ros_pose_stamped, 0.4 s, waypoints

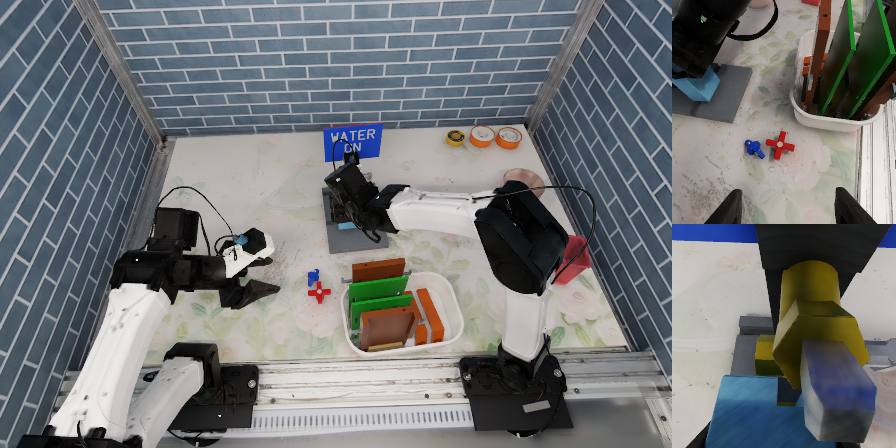R 391 1 109, 71 13 -69, 16 -99 -2, 63. L 156 166 192, 23 -79 -57, -96 -27 -1, 60. Camera -179 35 836, 57 0 -82, -3 -100 -2
right_pose: {position: {x: 0.3911, y: 0.0007, z: 0.1088}, orientation: {x: -0.917, y: -0.067, z: -0.392, w: 0.042}}
right_gripper: {position: 0.0627}
left_pose: {position: {x: 0.1561, y: 0.1658, z: 0.1921}, orientation: {x: 0.705, y: -0.537, z: 0.372, w: 0.275}}
left_gripper: {position: 0.0599}

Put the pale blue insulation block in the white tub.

right_pose: {position: {x: 0.3818, y: -0.0049, z: 0.1120}, orientation: {x: -0.922, y: -0.068, z: -0.380, w: 0.038}}
right_gripper: {position: 0.0216}
left_pose: {position: {x: 0.1561, y: 0.1659, z: 0.1920}, orientation: {x: 0.705, y: -0.537, z: 0.371, w: 0.275}}
left_gripper: {position: 0.0600}
